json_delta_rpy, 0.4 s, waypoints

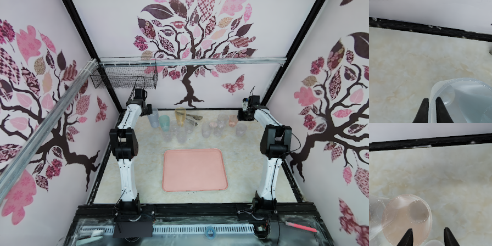R 568 -343 108, 57 7 -82, -1 -100 -9, 35. L 583 310 157, 57 3 -82, 12 -99 4, 9. Camera -138 47 896, 64 0 -77, -1 -100 -1

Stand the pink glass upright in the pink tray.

{"right": {"position": {"x": 9.0, "y": -3.0, "z": 5.0}, "rotation": {"roll": -0.5, "pitch": -2.4, "yaw": -0.6}, "grip": 0.40}, "left": {"position": {"x": 0.6, "y": 2.0, "z": 3.5}, "rotation": {"roll": 0.3, "pitch": -0.3, "yaw": 0.2}, "grip": 0.04}}
